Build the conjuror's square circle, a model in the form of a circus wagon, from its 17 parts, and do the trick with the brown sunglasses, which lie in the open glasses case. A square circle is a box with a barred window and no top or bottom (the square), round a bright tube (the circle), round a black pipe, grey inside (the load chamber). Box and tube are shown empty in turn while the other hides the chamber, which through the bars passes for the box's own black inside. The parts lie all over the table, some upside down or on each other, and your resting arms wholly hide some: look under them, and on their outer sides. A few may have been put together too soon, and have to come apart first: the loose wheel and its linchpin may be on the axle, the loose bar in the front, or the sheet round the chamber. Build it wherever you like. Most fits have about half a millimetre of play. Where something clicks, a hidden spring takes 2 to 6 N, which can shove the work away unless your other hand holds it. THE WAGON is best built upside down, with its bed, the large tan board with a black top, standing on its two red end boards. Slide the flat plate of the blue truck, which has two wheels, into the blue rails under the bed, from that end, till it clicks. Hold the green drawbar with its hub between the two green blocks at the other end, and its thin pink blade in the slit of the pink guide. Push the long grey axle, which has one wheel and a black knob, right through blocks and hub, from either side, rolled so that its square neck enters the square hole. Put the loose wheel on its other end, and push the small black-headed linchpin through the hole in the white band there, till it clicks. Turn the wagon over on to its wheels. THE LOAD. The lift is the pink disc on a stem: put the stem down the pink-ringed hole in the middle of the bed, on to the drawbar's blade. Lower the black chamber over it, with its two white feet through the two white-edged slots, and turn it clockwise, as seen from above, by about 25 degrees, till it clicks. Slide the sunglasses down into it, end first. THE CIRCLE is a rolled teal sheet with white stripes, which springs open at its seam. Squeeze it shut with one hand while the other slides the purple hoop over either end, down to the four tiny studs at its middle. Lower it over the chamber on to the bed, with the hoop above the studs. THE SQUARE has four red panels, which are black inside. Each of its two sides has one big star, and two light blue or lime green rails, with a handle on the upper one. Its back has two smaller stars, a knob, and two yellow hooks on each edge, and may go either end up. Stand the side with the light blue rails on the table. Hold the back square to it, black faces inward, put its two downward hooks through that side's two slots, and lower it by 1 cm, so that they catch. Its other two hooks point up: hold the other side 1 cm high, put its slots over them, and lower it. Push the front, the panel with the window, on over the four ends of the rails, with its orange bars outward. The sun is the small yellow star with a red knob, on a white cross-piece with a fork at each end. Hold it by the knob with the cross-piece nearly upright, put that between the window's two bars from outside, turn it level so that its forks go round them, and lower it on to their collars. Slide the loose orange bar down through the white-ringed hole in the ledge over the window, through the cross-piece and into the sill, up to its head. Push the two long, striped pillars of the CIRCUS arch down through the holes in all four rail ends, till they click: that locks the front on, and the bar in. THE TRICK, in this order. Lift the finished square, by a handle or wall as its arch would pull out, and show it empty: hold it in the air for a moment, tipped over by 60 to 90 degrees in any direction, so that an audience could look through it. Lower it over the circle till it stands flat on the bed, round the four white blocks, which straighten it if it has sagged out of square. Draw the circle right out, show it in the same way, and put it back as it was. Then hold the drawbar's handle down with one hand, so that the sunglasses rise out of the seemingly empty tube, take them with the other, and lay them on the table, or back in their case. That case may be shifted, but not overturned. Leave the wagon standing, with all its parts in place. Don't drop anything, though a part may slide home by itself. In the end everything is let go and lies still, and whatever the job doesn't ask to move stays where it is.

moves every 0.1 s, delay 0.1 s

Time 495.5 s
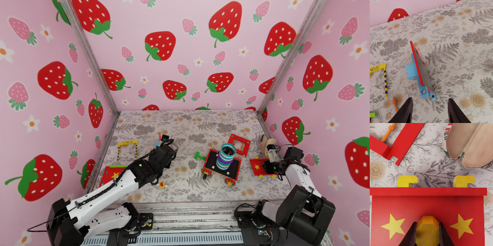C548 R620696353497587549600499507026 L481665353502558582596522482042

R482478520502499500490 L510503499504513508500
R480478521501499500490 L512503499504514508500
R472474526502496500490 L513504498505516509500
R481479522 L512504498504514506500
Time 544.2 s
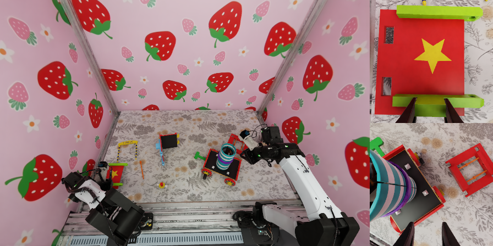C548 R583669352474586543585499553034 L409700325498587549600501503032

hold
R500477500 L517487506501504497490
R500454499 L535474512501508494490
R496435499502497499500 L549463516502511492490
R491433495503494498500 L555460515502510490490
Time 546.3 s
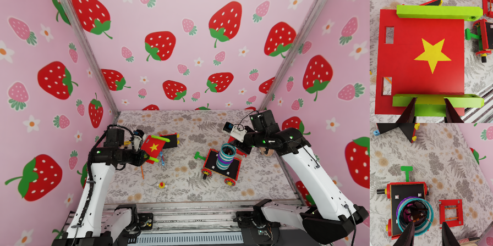C548 R560640354464577553543463583034 L465657344544578545587475458032

R483496504513487493500 L536474516501506492490
R483496504513487493500 L536477517500506492490
R482498504513487493500 L539486518498506493490
R482499504513487493500 L542493520495506493490
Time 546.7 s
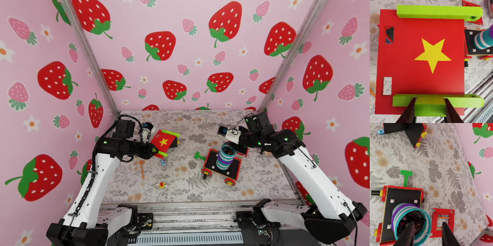C548 R555640354461574555530454584034 L475650347551576540583470452032

R482499504513487493500 L542499521494506494490
R481499504513487493500 L538509521492504495490
R481500505513487493500 L535516520491503495490
R481501505512487493500 L534521519490503496490
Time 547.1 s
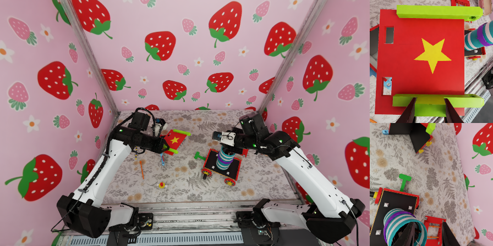C548 R548640354457570556514444581034 L488653352556578527578461450032

R481504505512487493500 L533526518489504495490
R480506505512486493500 L532527517490505494490
R479507504512486493500 L531528516490505494490
R476509505513484492500 L533527512491508489490
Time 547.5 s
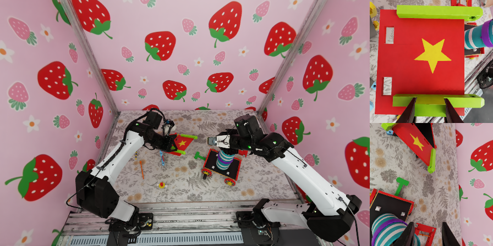C548 R543641354453568556501437578034 L496663355558580514576453454032

R472512505515482492500 L535527509493511484490
R470519505516480491500 L527516506496509485490
R468523505517479492500 L517509502499507489490
R468527505517480493500 L510503500501505493490
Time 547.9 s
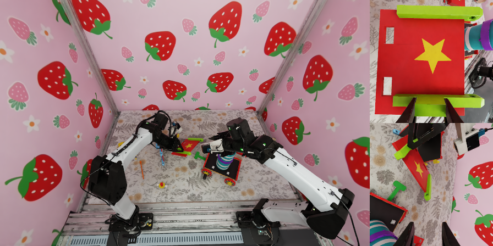C548 R536647355449567555482430569034 L503670358566575503568442455032

R470528504516482494500 L506503499502504496490
R473524504514484496500 L504504499501503497490
R480511504511489498500 L504505499501503498490
R482507503510490500500 L503505498
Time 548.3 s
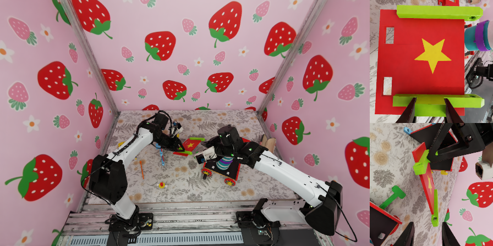C548 R530658356446565553465425557034 L504670358568573502565440453032

R484507501509491500500 L502504499
R485513499507491499500 L501503499
R486513499506492498500
R487510499505493499500
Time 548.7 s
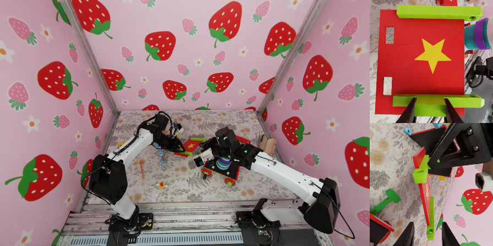C548 R527661357443563553461422549034 L505671358569572501563440451032

R488508498505494499500
R489508498504494499500
R490510498504495499500
R491511498503495499500
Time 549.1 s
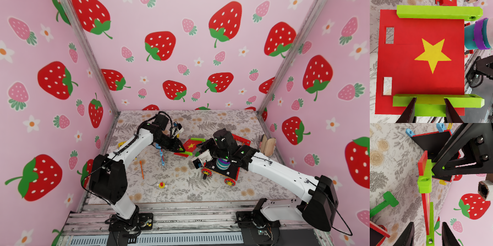C548 R524664357441561553457421544034 L505671358570572501563440451032

R492509497503496499500
R493505497502496500500
R494503496502497500500
R495503496
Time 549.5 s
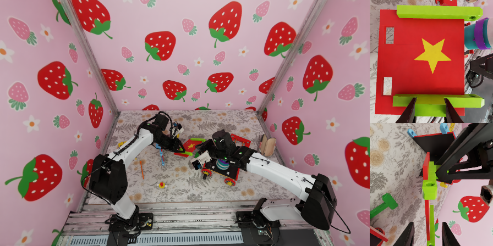C548 R523665357440561552456421542034 L505671358569572501563440451032

R496504496
R496504496
R497503497
R498501499
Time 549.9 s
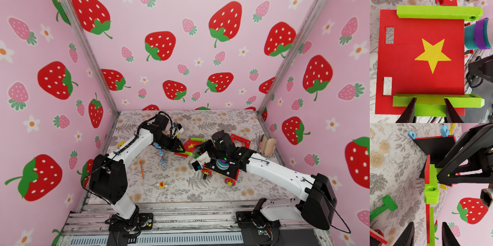C548 R523666357439561552455421541034 L505671358569572501563440451032

hold
hold
hold
hold
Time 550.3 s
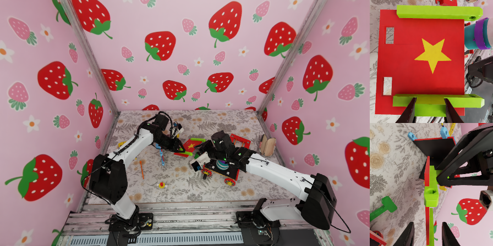C548 R522666356439560551455420540034 L505671358569572501563440451032

R497504503
R493507506
R490510508
R490509509
R492504508
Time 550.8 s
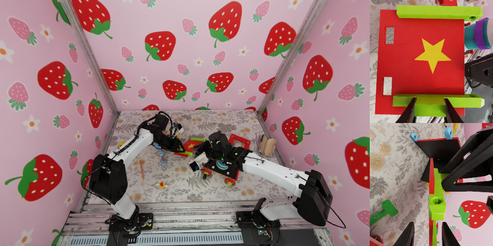C548 R520670358440562550454421541034 L505671358569572501563440451032

R494501508
R494500508
R495500507
R495500507
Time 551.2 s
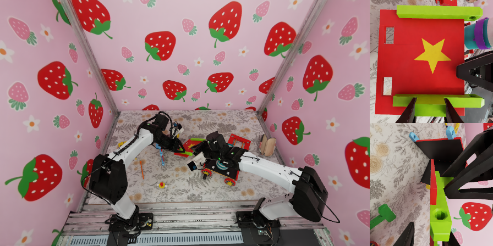C548 R518672359439562550454421541034 L505671358569572501563440451032

R494499507
R495499506
R496497505
R498494505
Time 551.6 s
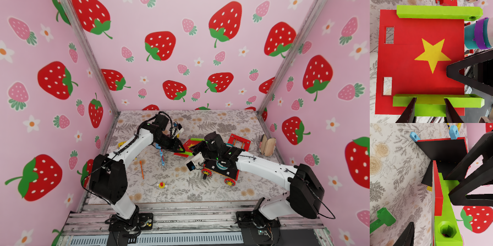C548 R517674360439562550453422541034 L505671358569572501563440451032

R499493504
R499494504
R499494504
R499494503
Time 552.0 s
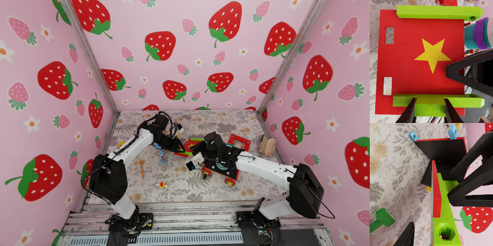C548 R516674360439562550454421540034 L505671358569572501563440451032

R499494503
R499494503
R499495502
R499498501
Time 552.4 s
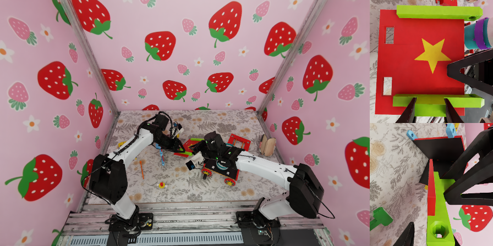C548 R516673361439561551454420540034 L505671358569572501563440451032

hold
hold
hold
hold
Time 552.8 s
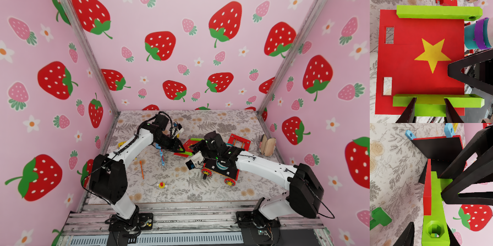C548 R516673361439561551455421540034 L505671358569572501563440451032

R500500500500500500466
R500500500500500500466
R500500500500500500486
hold
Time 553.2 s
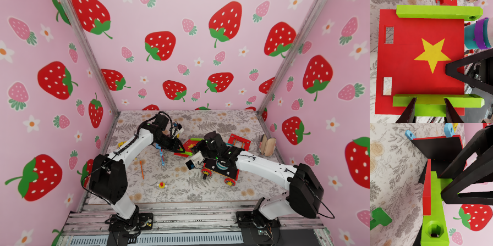C548 R516673361439561552455421541005 L505671358569572501563440451032

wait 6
L500500501500500500530
L500500501500500500530
L500500501500500500526
hold
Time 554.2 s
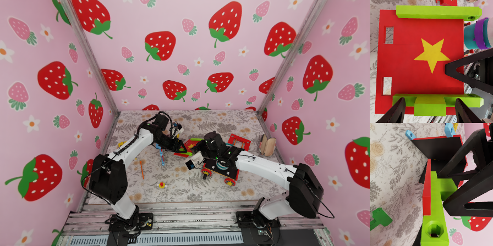C548 R516673361440561551455421541005 L505671358569572501563440451060

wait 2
L497496500
L494493500
L481480500
L470467500
L474469500
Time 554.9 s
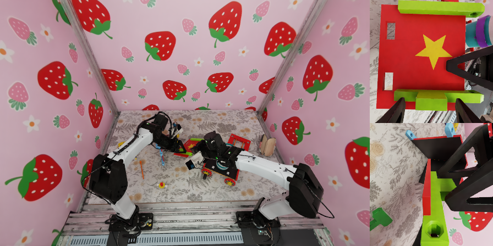C548 R516673361440561551455421541005 L501668359568573501565440453060

L485479495
L496490489500503499500
L500491490500503498500
L501490494502503498500
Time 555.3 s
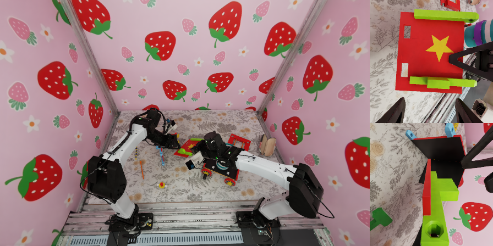C548 R516673361440561551454421541005 L497665359568573501566440454060

L501490495502502498500
L501490496502502498500
L501491498503501498500
L501493500
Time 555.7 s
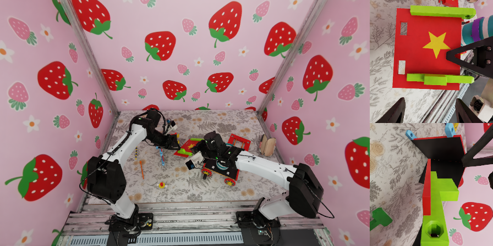C548 R516673361440561551454421541005 L497664358569573500564439453060

L501496501
L501499502
L501500502
L500500502
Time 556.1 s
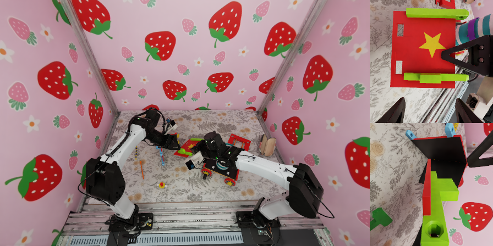C548 R516673361440561551454421541005 L497663358569572501563440452060

hold
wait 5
L496501508504505502495
L492500516509510505495
L487502522512514507492
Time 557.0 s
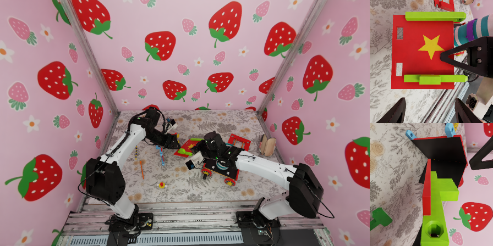C548 R516673361440561551454421541005 L497661359570572502562441448058

L483509522512515510494
L479515521511516512491
L479515519511517512494
L479514520511517512493
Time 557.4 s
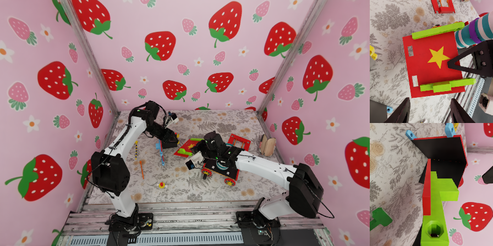C548 R516673361440561551454421541005 L495659368567574504555454430047

L478514519511517513495
R500484501499502503496 L480515516510516512495
R499469502499504507496 L481515513508514511500
R498456503498506510496 L482516511506513511500
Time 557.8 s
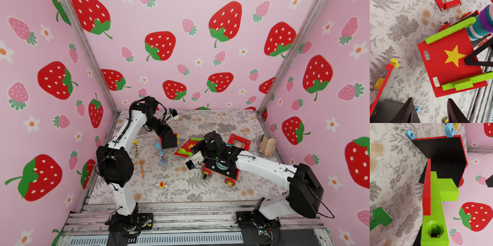C548 R516672361440561551455421541005 L491659375562578506546470416040

R499450503497508512496 L482516512506512510500
R500454502496508511496 L483517513506511510500
R500459501494508510496 L482517513505511510500
R501477500494507507496 L486516508502508508500
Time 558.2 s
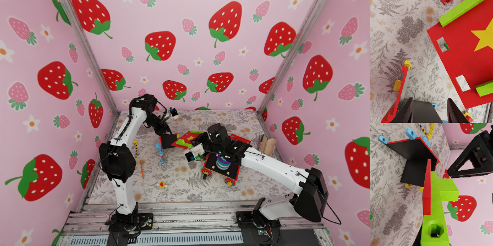C548 R515654363435552556467415542005 L488660380558581508537483409040

R500476501494508508496 L487517507502507508500
R500473501493509510496 L487518506501507508500
R499468502494509512496 L487518507501506507500
R498466504495511516496 L486519509502506507500
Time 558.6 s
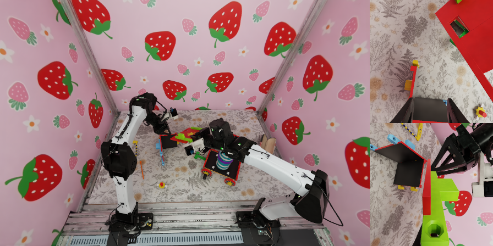C548 R514643363434548558480414547005 L486661383555583510529492405040

R498470504494513518496 L485520509502506507500
R497474506493514520496 L487521510502506507500
R495472508494515523496 L488523511502505507500
R495473510495516525496 L489526509501504506495
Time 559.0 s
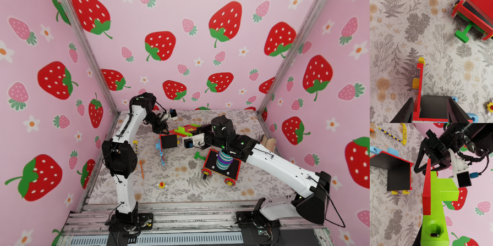C548 R514637364435543562495416553005 L484663385553584510524497403040

R495474510496517527496 L490528507500503505495
R496478510496517527496 L490533505498502505500
R497485510496517527496 L491535504497501505500
R498492511495517526496 L491534504498501504500
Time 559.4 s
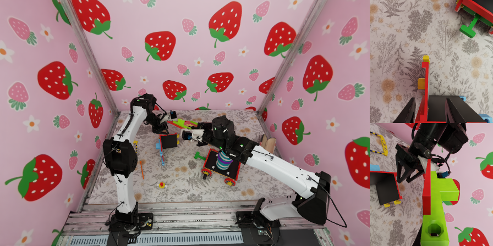C548 R512630366436531570521419555005 L484666387551585512520502402036

R498495511495517526496 L491534504498501504500
R498495510496516524496 L491529502498500504500
R498497510496514522496 L492521502498500504500
R498500510497513519496 L492517501497499503500
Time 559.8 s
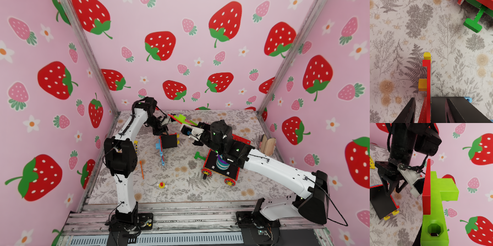C548 R511628367440522577544428554005 L483672388551585512518503402036

R498505510496512517496 L492515499497499503500
R497509510496511515496 L492515498496499503500
R497511509496510514496 L492515497496499503500
R498512509497509513496 L493513497496499503500
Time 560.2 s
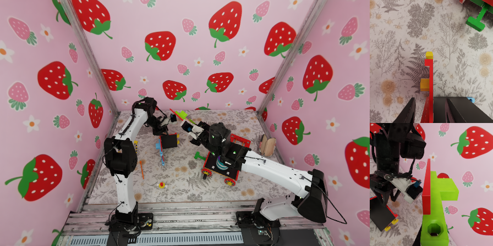C548 R511627368445515582559437550005 L483673389550586512518504402036

R497512508497509513496 L496511498496499502500
R497513507497509513496 L498508498497500501500
R497514507497508513496 L499505498
R497515507497508512496 L500502498
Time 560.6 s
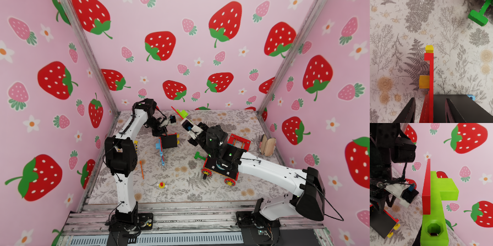C548 R510628370450511586569445547005 L481675389549587511518502402036

R498515507497509512496
R497516506497509512496
R498518506496508512496
R498520507496508512496
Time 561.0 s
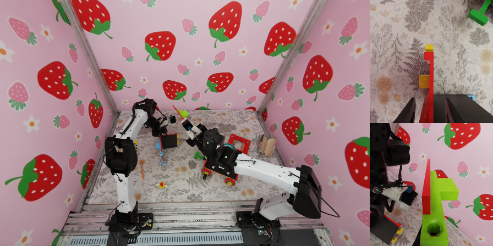C548 R510630371455508589578454543005 L481676389548587510518502402036

R499521507497509512496
R498523506497508512496
R498524504497507511496
R499524504497507510496
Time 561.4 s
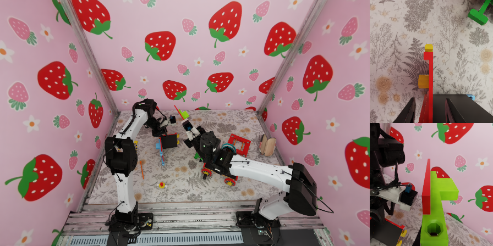C548 R509633372460506591584462539005 L481676388548587510518501402036

R500524504498507510496
R500525504498506509496
R499527504498506508496
R499527503498505508496
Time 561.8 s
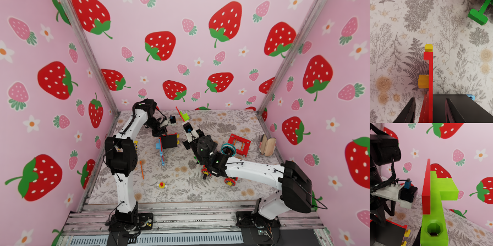C548 R509639373464505593588469535005 L481676388548587510518501402036

R499528502498505508496
R500530502498505507496
R500531502498505507496
R500531502499504506496
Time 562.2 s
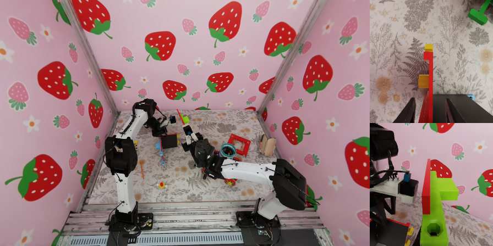C548 R509644373467504594591474533005 L481676388548587510518501402036

R500531502499504506496
R500531501499504506496
R501532501499504506496
R501539501498504507496
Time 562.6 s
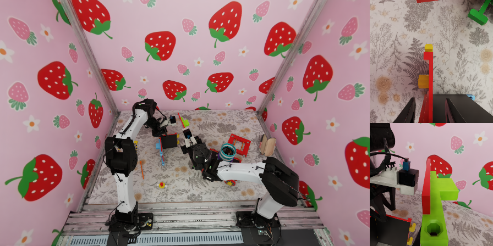C548 R508651374470503595593478530005 L481676388548587510518501402036

R501547501498505508496
R501550501498505509496
R501549500498506509496
R503542500499505509496
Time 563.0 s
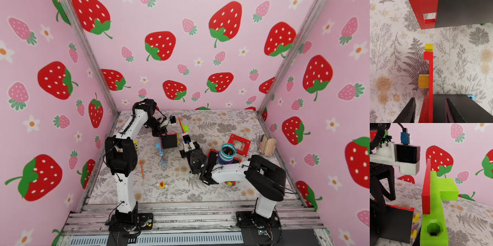C548 R507666375473504596595483527005 L481676388548587510518501402036

R504536500500505510496
R505535500500505509496
R505535499499505509496
R505533498499505508496
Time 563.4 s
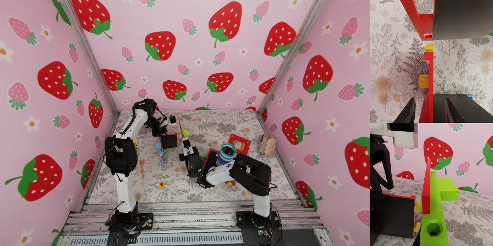C548 R507674375476503597596489524005 L481676389548587510518501402036

R505531498499504507496
R505528498499504506496
R505526499499503505496
R504522499499503505496
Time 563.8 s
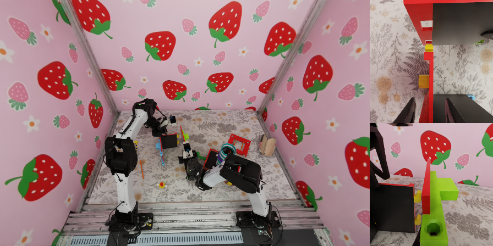C548 R507682376479502598598494521005 L481676389548587510518501402036

R504517498499502504496
R503516498499502503496
R503516498499502503496
R502519499499502502496
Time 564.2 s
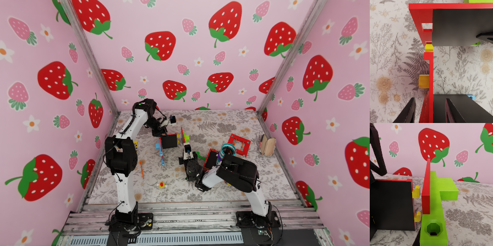C548 R508684376480502598598497520005 L481676389548587510518501402036

R502521499499502502496
R502518499499502502496
R502514499499502502496
R502510499499502502496
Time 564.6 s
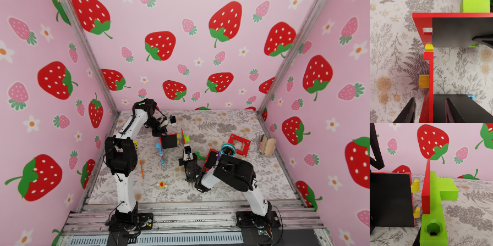C548 R508687376481503598598497519005 L481676389548587510518501402036

R502509499
R502510498
R502510498
R502510498
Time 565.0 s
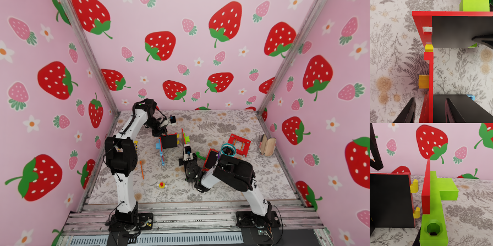C548 R508687376482502598598499518005 L481676389549587510518501402036

R501507499
R501503500
hold
hold
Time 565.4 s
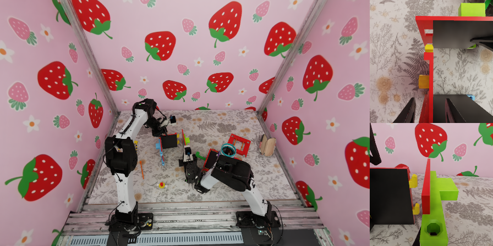C548 R508689375483503598598499517005 L481676389549587510518501402036

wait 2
L503505500
L505509500
L506513500
L506515499
L507514499
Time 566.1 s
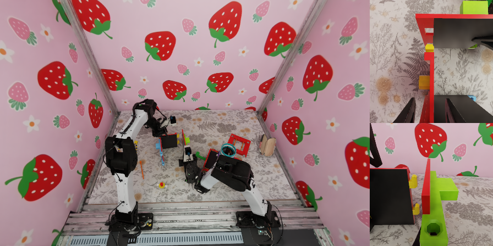C548 R508689375483503598598499517005 L482677389549587510518502402036

L507513500
L506514500
L506514500
L505513500
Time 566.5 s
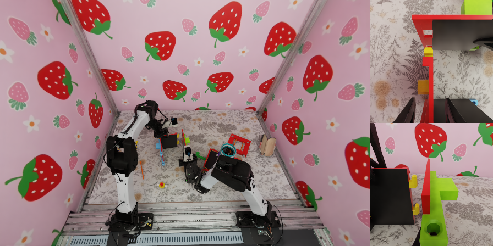C548 R508689375483503598598499517005 L483680389549587510518502402036

L504511499
L502509499
L501508498
L501507498
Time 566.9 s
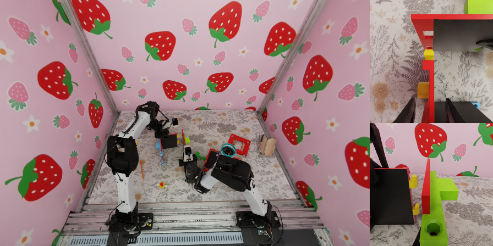C548 R508689375483503598598499517005 L484681389549587511518502402036

L501507498
L501507497
L501505498
L501503499
